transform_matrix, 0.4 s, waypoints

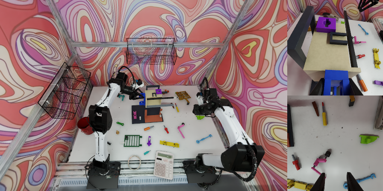R 302 -313 197, 39 5 -92, -1 -100 -6, 32. L 420 59 237, -1 -88 -48, -99 -5 12, 33. Camera -123 65 890, 64 -2 -77, -2 -100 1
right matrix: 0.921 -0.005 0.389 0.302 -0.027 -0.998 0.049 -0.313 0.389 -0.056 -0.920 0.197; gripper: 0.032
left matrix: 0.134 -0.991 -0.012 0.420 -0.480 -0.055 -0.876 0.059 0.867 0.123 -0.483 0.237; gripper: 0.033

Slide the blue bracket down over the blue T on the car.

right matrix: 0.922 -0.005 0.388 0.302 -0.026 -0.998 0.050 -0.313 0.387 -0.056 -0.920 0.197
left matrix: 0.140 -0.990 0.001 0.422 -0.484 -0.069 -0.872 0.060 0.864 0.122 -0.489 0.234; gripper: 0.047
